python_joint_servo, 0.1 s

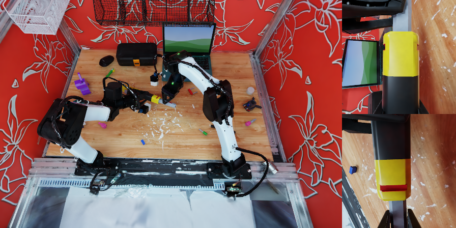R joints 34 132 121 -83 -29 -29, 313 -3 103, -32 37 -87, 80 -39 -46, 20. L joints -16 94 32 34 35 90, 348 99 89, 53 -75 -39, -45 13 -88, 33. Camera -154 -33 869, 46 0 -89, 2 -100 1
right.servo_j([0.587, 2.301, 2.117, -1.456, -0.500, -0.509])
right.gripper.move(0.020)
left.servo_j([-0.280, 1.638, 0.559, 0.594, 0.605, 1.567])
left.gripper.move(0.033)

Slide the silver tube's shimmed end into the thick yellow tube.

right.servo_j([0.589, 2.306, 2.126, -1.477, -0.486, -0.506])
right.gripper.move(0.016)
left.servo_j([-0.279, 1.637, 0.557, 0.596, 0.593, 1.570])
left.gripper.move(0.021)
